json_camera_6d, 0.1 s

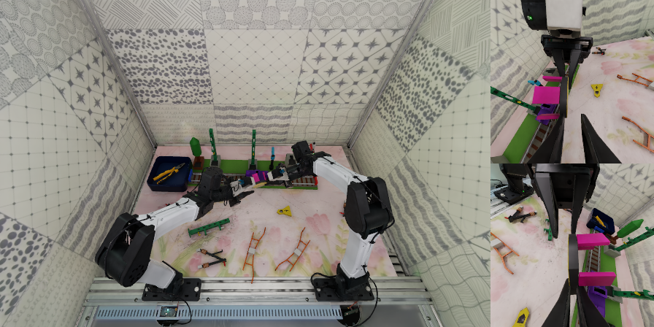R 92 78 855, -86 37 34, -27 -92 29, 10. L 18 101 816, 83 -6 55, 28 90 -33, 24. Camera 878, 0 -64 -76
{"right": {"position": [0.092, 0.078, 0.855], "rotation": [-0.421, -0.157, -0.894, -0.275, -0.917, 0.290], "gripper": 0.010}, "left": {"position": [0.018, 0.101, 0.816], "rotation": [0.477, -0.432, -0.765, 0.281, 0.900, -0.333], "gripper": 0.024}}

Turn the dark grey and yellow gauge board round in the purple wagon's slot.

{"right": {"position": [0.087, 0.081, 0.849], "rotation": [-0.395, -0.166, -0.904, -0.290, -0.911, 0.294], "gripper": 0.000}, "left": {"position": [0.022, 0.093, 0.814], "rotation": [0.462, -0.417, -0.783, 0.289, 0.905, -0.311], "gripper": 0.024}}
